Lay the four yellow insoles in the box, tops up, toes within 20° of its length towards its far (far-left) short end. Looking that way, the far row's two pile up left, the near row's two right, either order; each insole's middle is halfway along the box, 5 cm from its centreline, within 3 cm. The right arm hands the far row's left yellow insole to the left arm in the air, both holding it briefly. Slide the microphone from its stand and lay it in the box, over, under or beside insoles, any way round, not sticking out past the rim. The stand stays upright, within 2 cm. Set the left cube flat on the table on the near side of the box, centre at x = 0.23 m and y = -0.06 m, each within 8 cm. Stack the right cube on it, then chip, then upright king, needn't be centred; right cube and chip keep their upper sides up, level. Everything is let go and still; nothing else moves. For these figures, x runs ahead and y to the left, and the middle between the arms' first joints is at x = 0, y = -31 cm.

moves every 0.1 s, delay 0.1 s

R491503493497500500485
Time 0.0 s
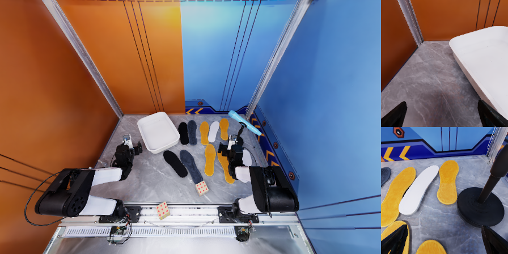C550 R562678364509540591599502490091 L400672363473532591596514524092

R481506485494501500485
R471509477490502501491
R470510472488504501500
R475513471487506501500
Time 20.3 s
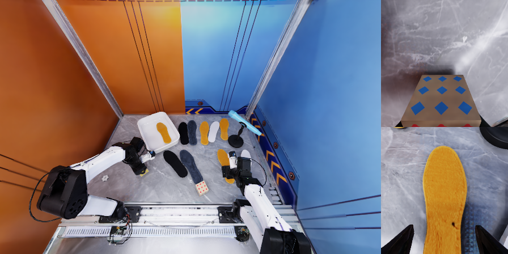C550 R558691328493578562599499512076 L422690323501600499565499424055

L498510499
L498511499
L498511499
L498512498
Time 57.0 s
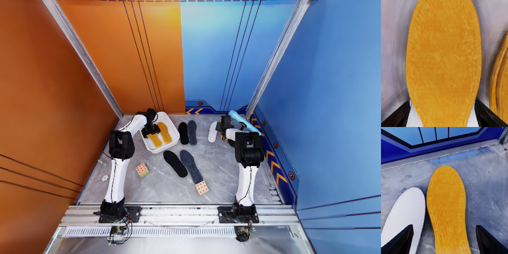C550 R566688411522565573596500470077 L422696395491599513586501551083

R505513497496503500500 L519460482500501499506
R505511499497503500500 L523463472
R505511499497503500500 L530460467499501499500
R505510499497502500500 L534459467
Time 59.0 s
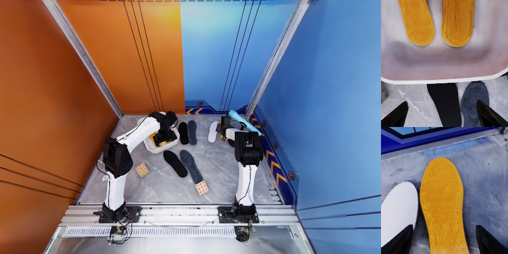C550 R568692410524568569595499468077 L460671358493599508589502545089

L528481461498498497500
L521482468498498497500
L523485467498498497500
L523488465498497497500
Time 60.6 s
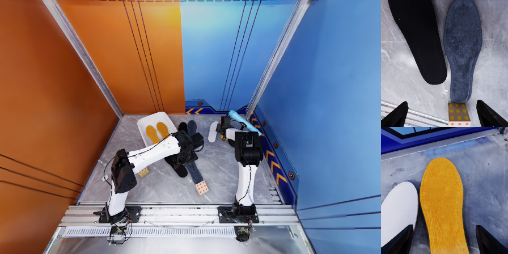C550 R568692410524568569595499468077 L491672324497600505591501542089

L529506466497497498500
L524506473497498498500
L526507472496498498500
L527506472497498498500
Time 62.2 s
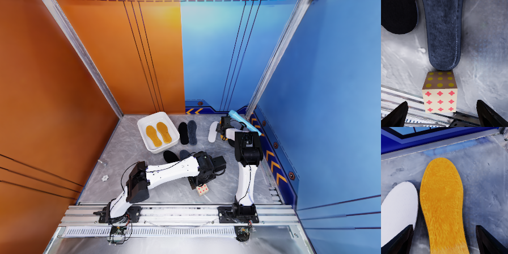C550 R568692410524568569595499468077 L513679302500600502591499542089

L504500487497499501500
L501500489496499501500
L499499491497499501500
L499499492497498501500
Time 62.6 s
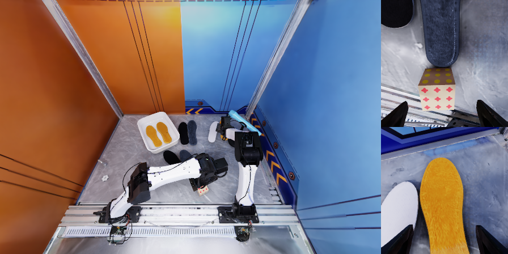C550 R568692410524568569595499468077 L514679301501600502591498542089

L499498493497498501500
L499498493497499501500
L499498493497499501500
L498499495
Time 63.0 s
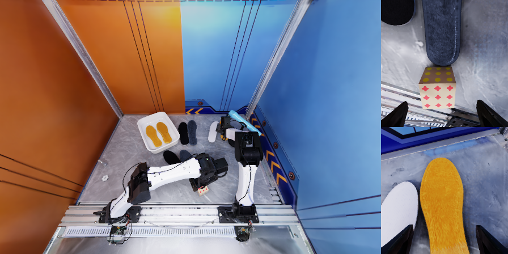C550 R568692410524568569595499468077 L515679300501600500590499543089

L498501496
L499501498
hold
hold
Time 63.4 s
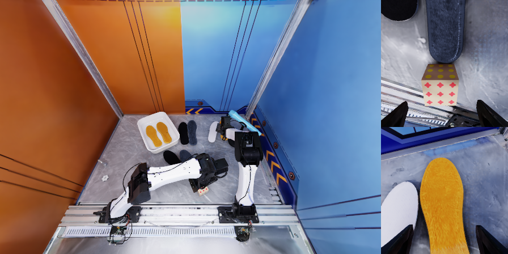C550 R568692410524568569595499468077 L514679299500600499590501543089

hold
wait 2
R501501499500500500493
R502503498500500500493
R503504496500501500494
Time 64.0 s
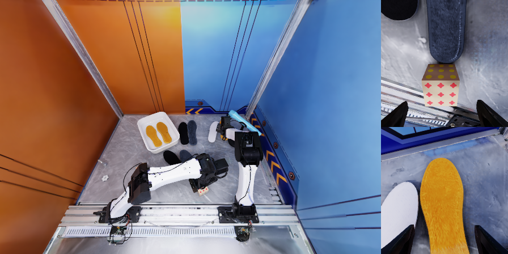C550 R567691410524567570595499468070 L514679299500600499590501543089

R504506495
R504510494
R504511495
R503511496
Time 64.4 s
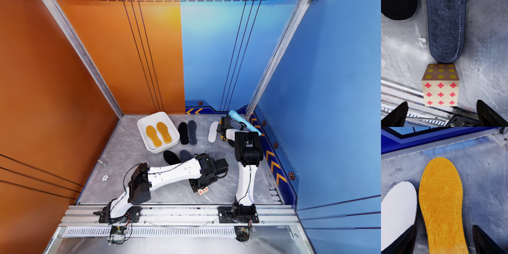C550 R568692410524567570595500468068 L514679299500600499590501543089

R502513497
R502514496
R502513496
R502513496
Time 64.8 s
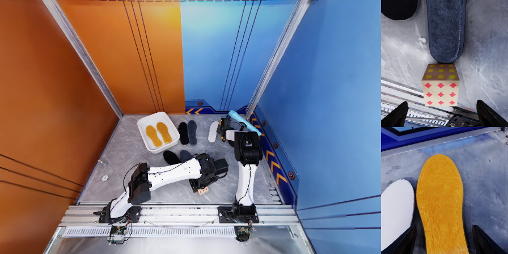C550 R568695409524567570595500468068 L514679299500600499590501543089

R502513497
R502513497
R502514496
R502514496
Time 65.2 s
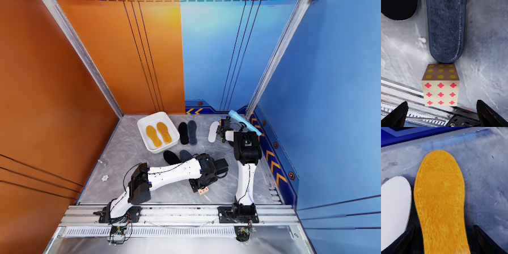C550 R568698410524567570595500468068 L514679299500600499590501543089

R502513496
R500500500500500500500
R500500500
hold
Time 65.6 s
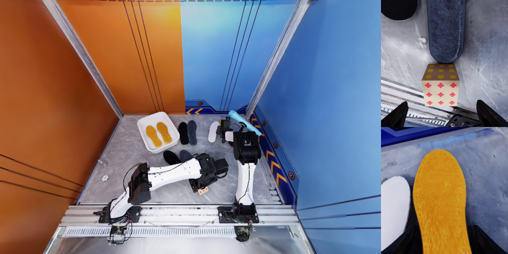C550 R568698410524566571595500468068 L514679299500600499590501543089

hold
R500502499 L501510497
R500504499 L501520493499501500500
R500504499 L500528491
R500504499 L500530492
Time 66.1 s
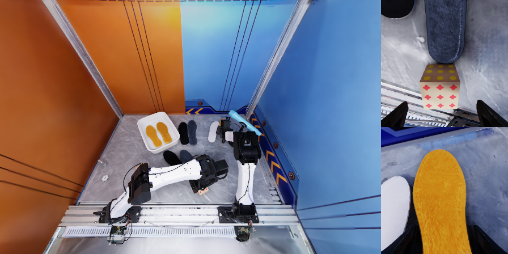C550 R568698410524566571595500468068 L514683297499600498591502542089

R500504499 L503529496
R500504499 L504529499
R500503499 L503522499
R500503499 L502515499
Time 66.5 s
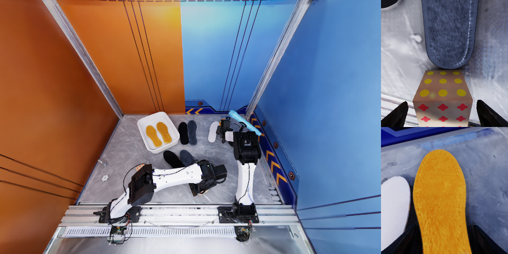C550 R568698410524566571595500468068 L514690296500600499591501542089

R500503499500500500493 L501510499499498499493
R500503499500500500493 L498509498499499500493
R500503498499500500486 L496509498499499501486
R500503498499500500486 L496507497499499501486
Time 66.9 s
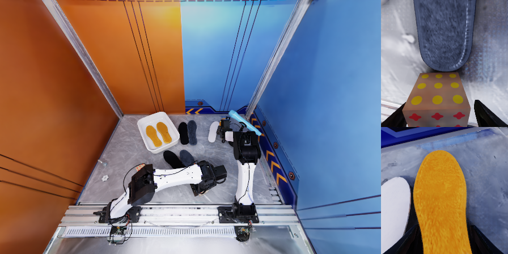C550 R568698411524566571595500468060 L515692297501600499591500542078

R500503498499500500486 L498504498499499501486
R500503498499500500493 L499502498499499500486
R500503498499500500493 L500501499499500500486
R500503498499500500493 L500501499499500500486
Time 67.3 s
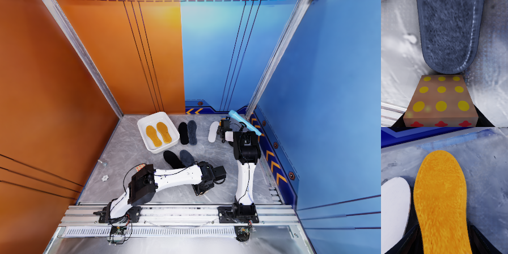C550 R568698411524566571595500468060 L514693296501600498590500543056

R500503498 L499500499500500500486
R500503498 L499500500500500500486
R500503498 L499500499500500500493
R500503498 L499500500500500501493
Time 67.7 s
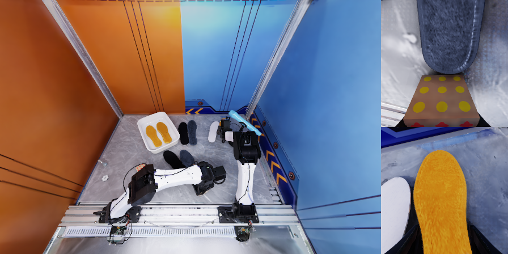C550 R568698411524566571595500468060 L514693296501600498590500543055

R500503498 L499500500500500501493
R500503498
R496489497 L495486501
R491475496499499500490 L492473502
R472463493500495500490 L473460507500498501490
R456451490500492500490 L458449513500496499490
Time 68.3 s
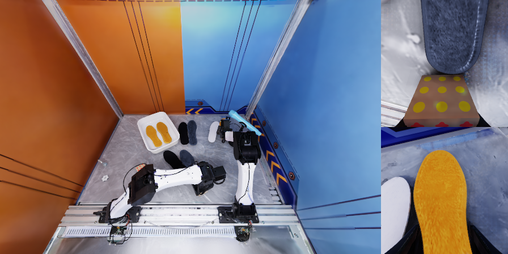C550 R568698409524567570595500468060 L512692296498600498590503543055

R446445491503490500490 L450450516501496498490
R447440495506491501490 L450457521502495497490
R455441498508493501490 L455471520502497498490
R471450500508496501490 L468484513
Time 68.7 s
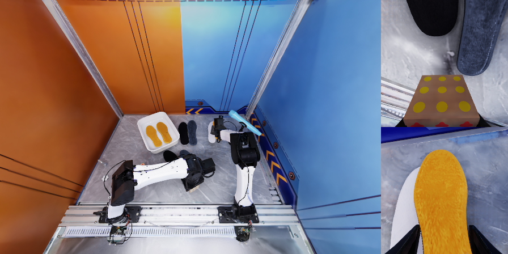C550 R550691405515570570598498480059 L497680300499600497587502549055

R473450501508496502490 L470488514502500499490
R469447501509496502490 L467487516502499497490
R462440501510495502490 L460485519503498497490
R465440504511495502490 L471483518503499496490
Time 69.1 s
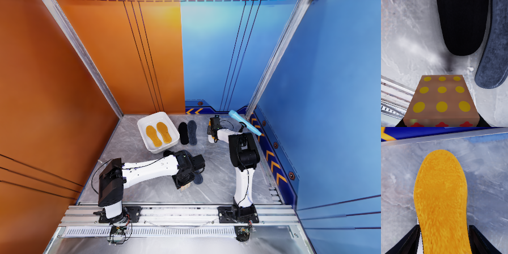C550 R542688402512572568599498485059 L484680302496600495585506552055

R465436505512496502490 L473483517504500495490
R466434506512496503490 L470487517504500496490
R463431505512496503490 L460489518503499497490
R469434506512497503490 L470487517504500497490
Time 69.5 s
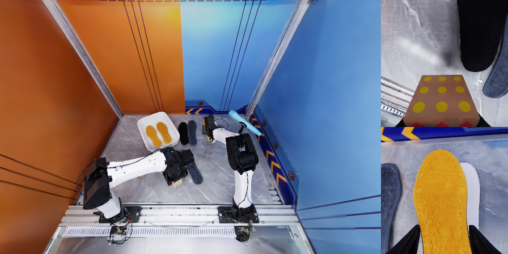C550 R532683401507572569600498492059 L473678306497600495583505555055

R466435504512496503490 L472487517504500497490
R465437502512496503490 L469488516504501497490
R460437501512495503490 L460489518504500498490
R466439502512496504490 L468489516504500498490
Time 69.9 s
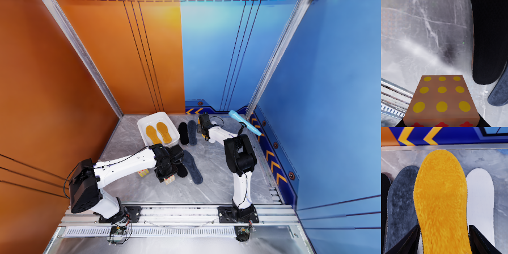C550 R521678399502571570600498498059 L463677309499600495581504558055

R464440502512496504490 L469489516504501498490
R463442501512496505490 L465490515504501499490
R458442500512496505490 L457491517503500499490
R464446501512497505490 L467490514504501499490
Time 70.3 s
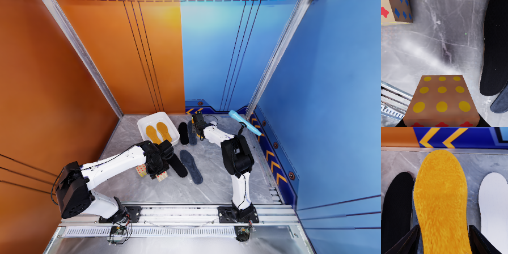C550 R510673398497570571600499505059 L452676313500600496579502561055

R462451501511496505490 L467489513503502500490
R462457500510496504490 L463491512503502500490
R456460500510496504490 L454491514502500501490
R464465501509497504490 L463491510
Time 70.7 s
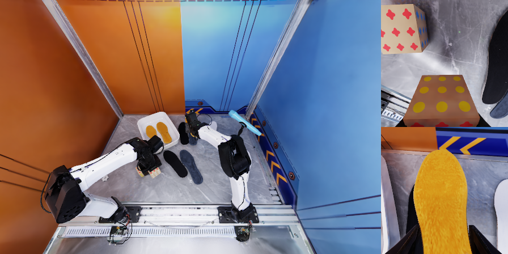C550 R500668396492568573599500511059 L443675317501600497578501563055

R461472500508496504490 L466491509503503501490
R461476499507496503490 L464492509502503501490
R456475499507496504490 L457492511502501501490
R464472501508497504490 L465492510503501501490
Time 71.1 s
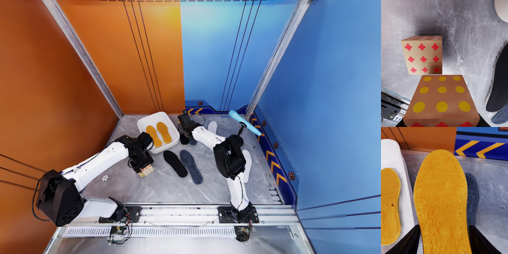C550 R487668394487567573598500518059 L430674321502600497575500566055

R461471499508497505490 L475499506503503501490
R460470499508497505490 L481506504502504501490
R454470499508496505490 L481511506503503501490
R463471499507497504490 L485507509504503501490
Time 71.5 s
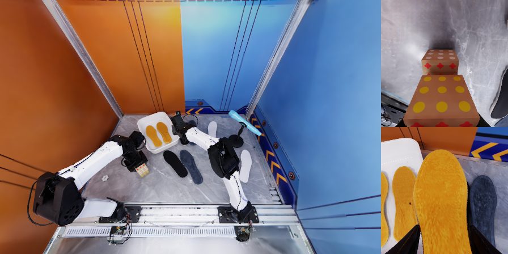C550 R475667392482566573597501524059 L424677321502600495575502566055

R461472497507496504490 L491503510505503501490
R460473498506496504490 L495499510505503501490
R454473498507495505490 L496499508504502501490
R464473498506497505490 L495498507504501501490
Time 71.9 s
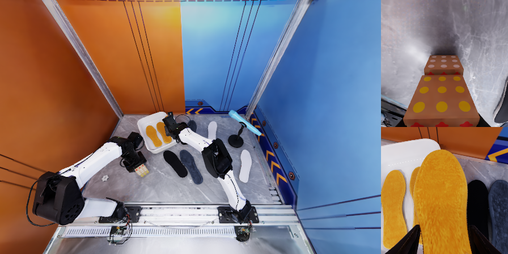C550 R462667391476565572595501530059 L423678322502600497576501565055

R462476495506496504490 L495499506503501501490
R460477495506495504490 L495499506503501501490
R454478496507494505490 L495499506503501501490
R463479496506495505490 L495499506503501502490
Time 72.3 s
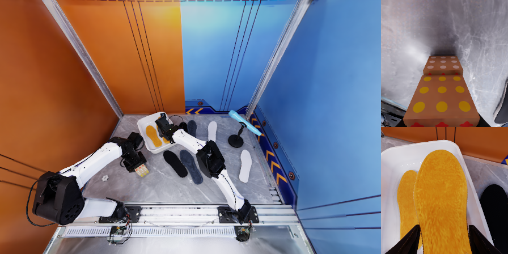C550 R451668389472564571593502536059 L423679322502600497576500565055

R464486495506495504490 L495500506503501502490
R464491496506495504490 L495501506503501501490
R459495496506494505490 L495502506503501501490
R468491498506495505490 L495502506503501502490
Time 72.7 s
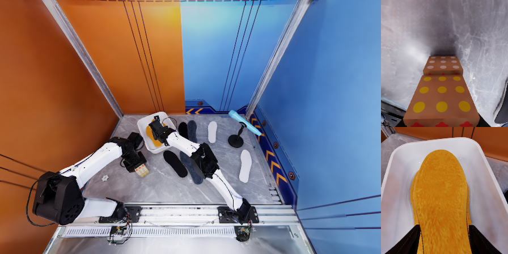C550 R441674387468564570592502540059 L423679322502600497576500565055

R471496498506495505490 L495504505503501502490
R472498501506494506490 L495505505503501502490
R472496505507494507490 L495506505
R473500508508496508490 L495506504
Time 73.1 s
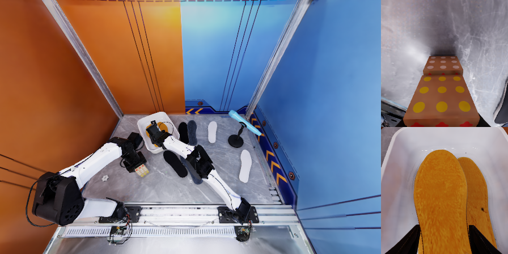C550 R436684385467566567590500544059 L423679322502600498576500565055

R476498508508497508490 L495506504
R476492508508498509490 L495506504
R477480507508498509490 L495506504
R478475508509498510490 L495506504
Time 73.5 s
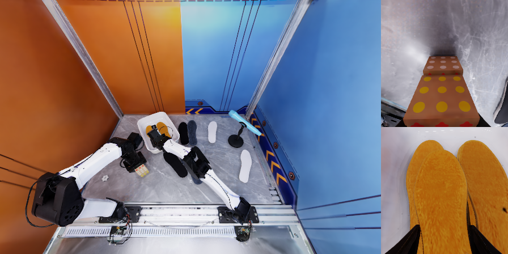C550 R434695386466566567589500545059 L423679322502600498576500565055

R480476507508498509490 L495506504
R481480507507498508490 L495506504
R483482506507498507490 L495506505
R484484505506498506490 L495506504
